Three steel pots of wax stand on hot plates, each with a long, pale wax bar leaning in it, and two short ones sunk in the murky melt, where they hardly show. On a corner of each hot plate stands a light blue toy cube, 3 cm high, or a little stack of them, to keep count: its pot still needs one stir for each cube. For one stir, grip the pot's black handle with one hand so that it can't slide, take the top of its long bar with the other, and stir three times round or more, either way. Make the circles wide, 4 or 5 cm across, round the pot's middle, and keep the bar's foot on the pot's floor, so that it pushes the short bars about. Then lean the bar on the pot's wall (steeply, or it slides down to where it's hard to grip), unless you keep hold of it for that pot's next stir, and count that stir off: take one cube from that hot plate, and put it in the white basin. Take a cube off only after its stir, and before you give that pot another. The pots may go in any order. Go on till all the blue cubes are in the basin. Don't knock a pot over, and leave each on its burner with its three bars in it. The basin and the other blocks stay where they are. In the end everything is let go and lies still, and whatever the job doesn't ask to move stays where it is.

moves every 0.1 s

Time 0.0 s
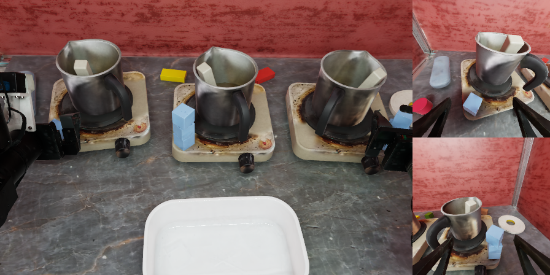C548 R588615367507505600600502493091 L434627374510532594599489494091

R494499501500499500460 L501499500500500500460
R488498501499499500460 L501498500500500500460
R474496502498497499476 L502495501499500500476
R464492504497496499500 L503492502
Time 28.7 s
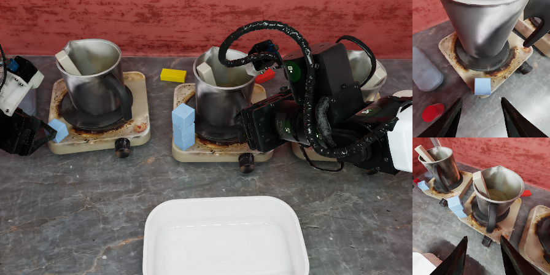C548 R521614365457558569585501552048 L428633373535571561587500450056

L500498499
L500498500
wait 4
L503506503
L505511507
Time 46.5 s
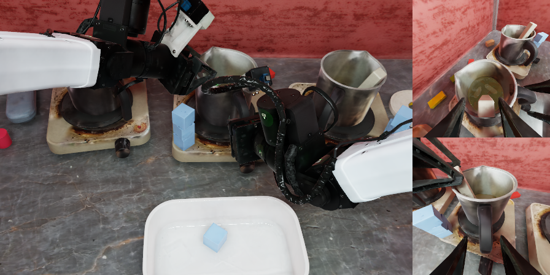C548 R520625374471542586595500532048 L505611392571547552557505418047

R498493505 L501506498
R500498502 L499506498
L498506498
L499504499
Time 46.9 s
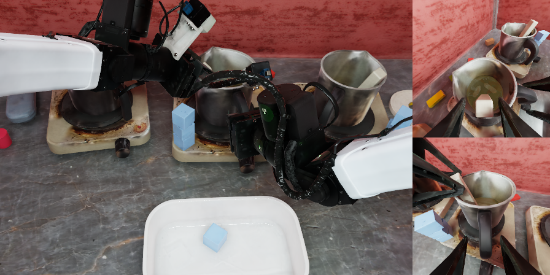C548 R520624375470541586595501532048 L505612392571548552557505418047

hold
hold
hold
hold
hold
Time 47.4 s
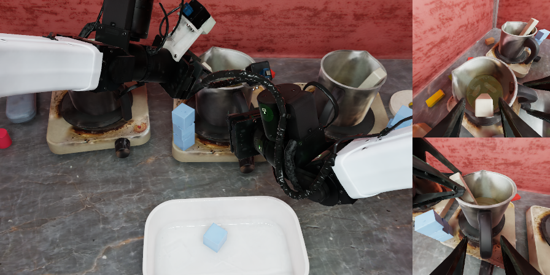C548 R520624374470541586595501532048 L505613392571548552557505418047

hold
hold
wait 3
R500499500500500500460 L500499500500500500460
R500499501500500500460 L500498500500500500460
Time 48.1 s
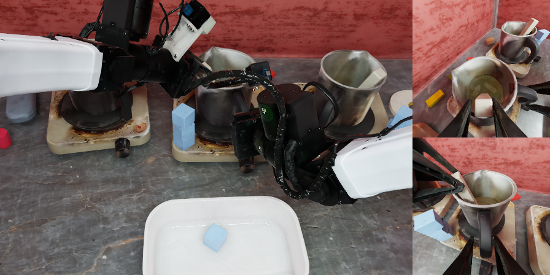C548 R520624375470541586595501532023 L505613392571548552557505418026

R500499501500500500471 L500499500500500500472
R499499500500500500483 L500499500500500500478
R499499500500500500483 L500499500500500500478
R499499500500499500483 L499499500500500500478
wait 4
L502499500498500502490
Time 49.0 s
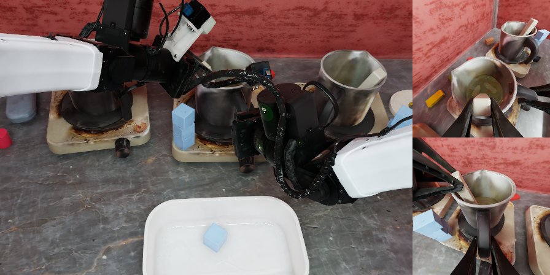C548 R520624375471541586595501532017 L505613392571548551557504418023

L505500499496500504490
L510500499492499508490
L516500498489499512490
L524501497487499514490
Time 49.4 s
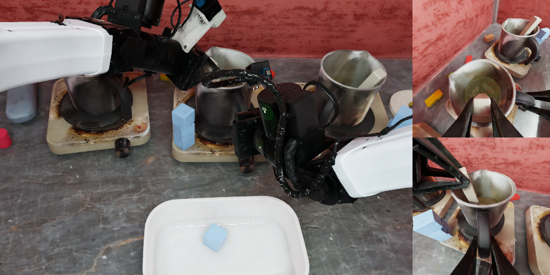C548 R520624375470541586595501532017 L509610393567556548557503418023

L527505495486498515490
L525511497487497512490
L521515501488496510490
L512516510490495507490
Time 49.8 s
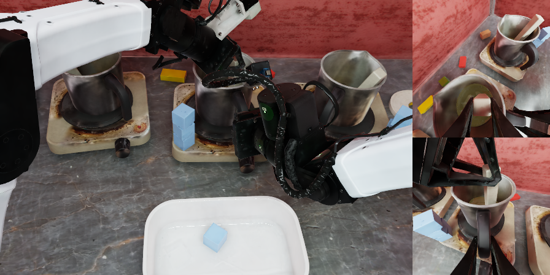C548 R520624375470541586595501532017 L520609394562566543556502417023

L506512518493494504490
L495512520495495503490
L489512520495495503490
L478513517496496503490
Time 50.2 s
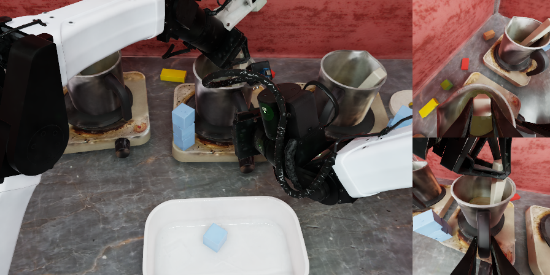C548 R520624375470541586595501532017 L521610400560567544558501419023

L471513514496497502490
L467513503496498502490
L468514493496499503490
L473514480496499504490
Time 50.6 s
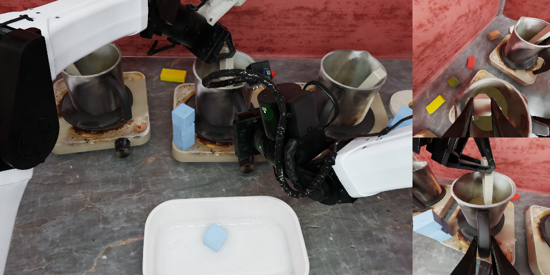C548 R520624375470541586595501532017 L514609403561566544559500419023

L476514471496499505490
L485513468495498504490
L494513468495498504490
L507513475495498504490
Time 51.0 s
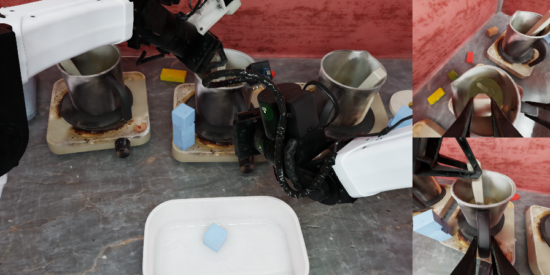C548 R520624375470541586595501532017 L511610396560566546559502419023

L515512478494498503490
L521512487494498503490
L523511495493498502490
L518511509494498501490
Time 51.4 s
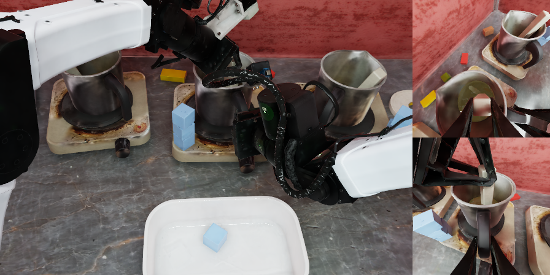C548 R520624375470541586595501532017 L519610394559568544558502419023

L511510519495497501490
L498511522496497501490
L489511522496498502490
L477512518496498502490
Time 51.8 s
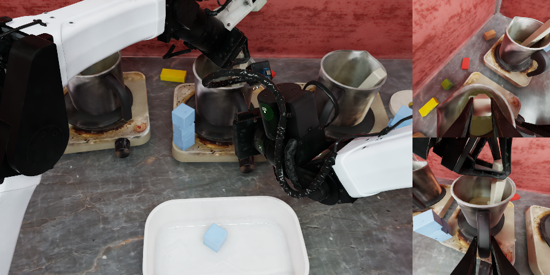C548 R520624375470541586595501532017 L521610400559567544559501419023

L470513514496498502490
L468513502497499503490
L469514492497499503490
L473514480497499504490
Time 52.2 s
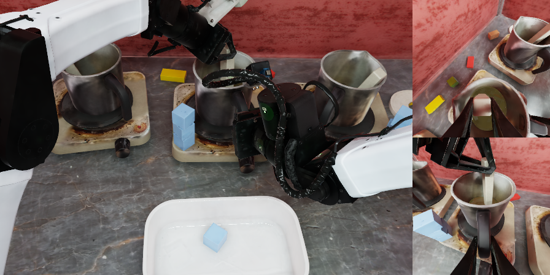C548 R520624375470541586595501532017 L514610402561566544559500419023

L475514473496498504490
L486513470495498504490
L496513469495499504490
L508512475495499504490
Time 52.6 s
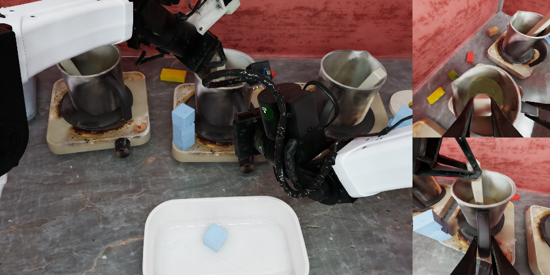C548 R520624375470541586595501532017 L511610397560566546560501420023

L517512478495499504490
L522511487494499503490
L523511495494498502490
L517511510495498502490
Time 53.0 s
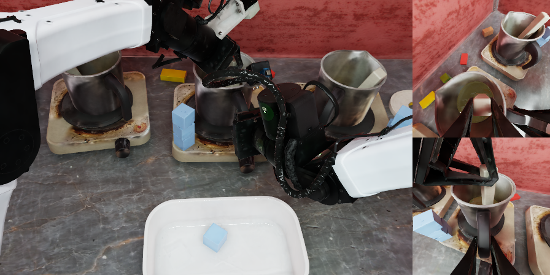C548 R520624375470541586595501532017 L519610394559567544558502419023

L509511521496497502490
L497511524496497502490
L489512522496498502490
L477513515495498502490
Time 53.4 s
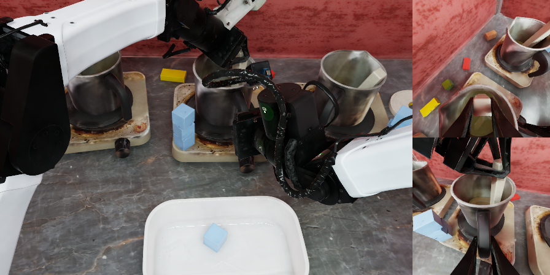C548 R520624375470541586595501532017 L520610401559567545559501420023

L470513511496499502490
L469513499496499502490
L470514489496500503490
L474514476496500504490
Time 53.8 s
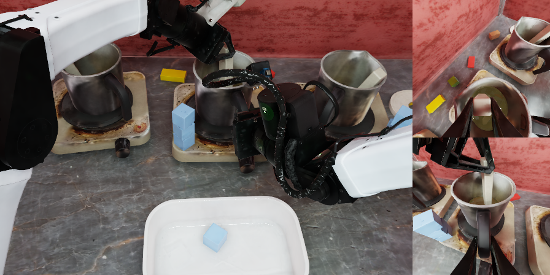C548 R520624375470541586595501532017 L514610403561566545559500420023

L477513470496499505490
L488513468496499505490
L498512468496499504490
L509512475496499504490
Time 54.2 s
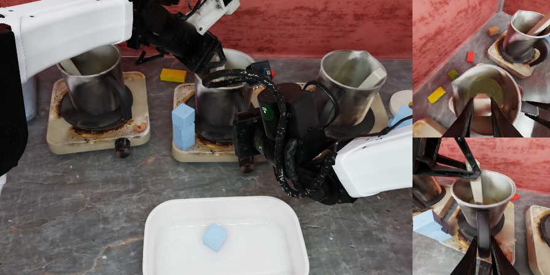C548 R520624375470541586595501532017 L511610396559566546560502420023

L518512478495499503490
L523511488494499502490
L523511498494498502490
L516511513494498502490
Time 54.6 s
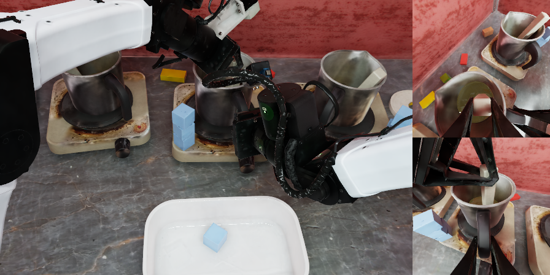C548 R520624375470541586595501532017 L519610394559567544558502419023

L509511522495497502490
L496511523495497502490
L488512521496498502490
L476513515496498502490
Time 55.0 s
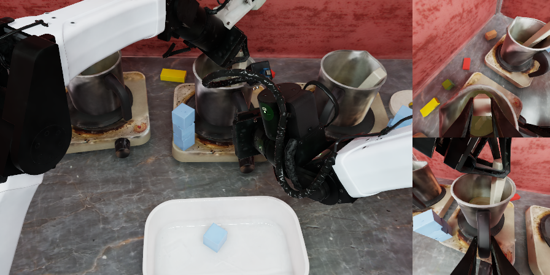C548 R520624375470541586595501532017 L520610401559567545559501420023

L470513510496499502490
L469513498496499502490
L471514486496500502490
L477513475497500503490
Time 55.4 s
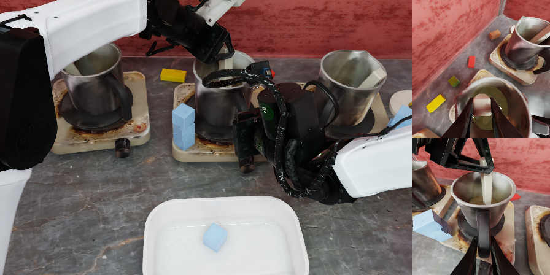C548 R520624375470541586595501532017 L514610402560566545560500420023

L483513470496499504490
L490513477496499504490
L492512480499499499490
L492512481502499494490
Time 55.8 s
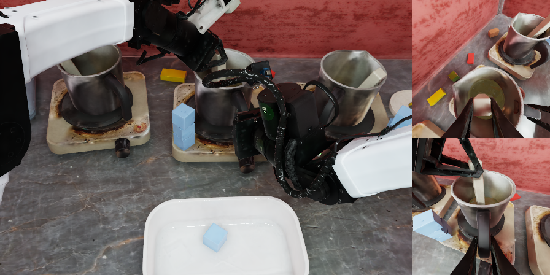C548 R520624375470541586595501532017 L511610398561564547560502420023

L489512480504499491490
L489512483503500490490
L491512486502500490490
L492511488501500490490
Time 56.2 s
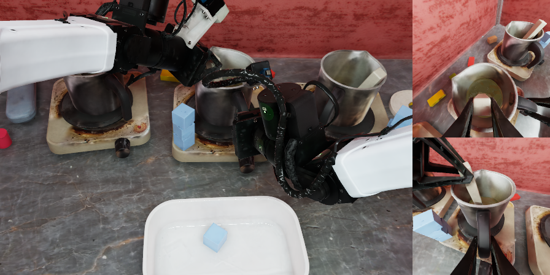C548 R520624375470541586595501532017 L508610394566553553560504420023

L495511490499500493490
L495511490499501493490
L494511489499501493490
L492511488500500493490
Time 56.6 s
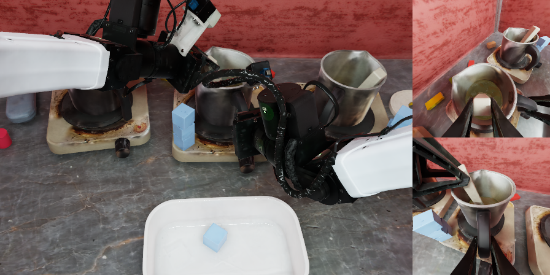C548 R520624375470541586595501532017 L507611393571545554560503420023

L493510489498500496490
L495509491497500498490
L497509492496500499490
L497509492495500499490
